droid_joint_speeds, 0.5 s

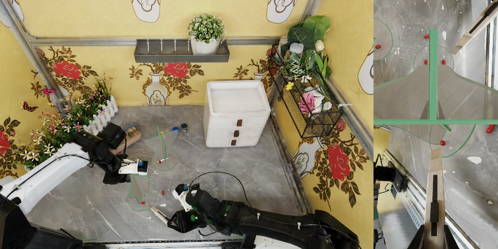R joints 61 58 21 -7 -20 48, 87 -33 93, 3 75 -67, 39 -62 -68, 25. L joints -29 84 70 -69 17 65, 221 130 163, -2 -31 -95, -100 7 0, 5. Camera -138 -71 894, 64 -2 -76, -2 -100 1

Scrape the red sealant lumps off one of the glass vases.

[0.00, 0.00, 0.00, 0.00, 0.00, 0.00, 1.00, 0.00, 0.00, 0.00, 0.00, 0.00, 0.00, 1.00]
